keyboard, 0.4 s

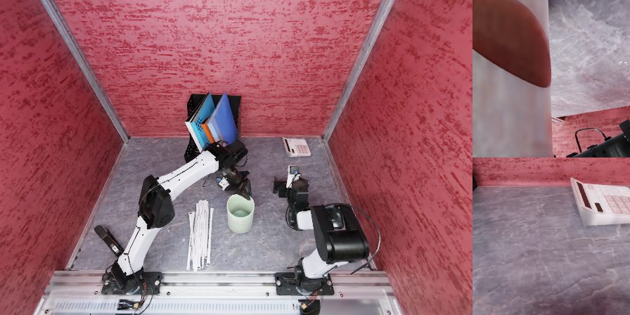R 225 781 522, -1 34 94, 100 0 2, 97. L 46 729 406, 55 77 -32, 50 0 86, 14. Camera 882, 0 77 64, 100 0 0

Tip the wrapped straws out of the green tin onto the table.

L> a4 r13 w1 z20
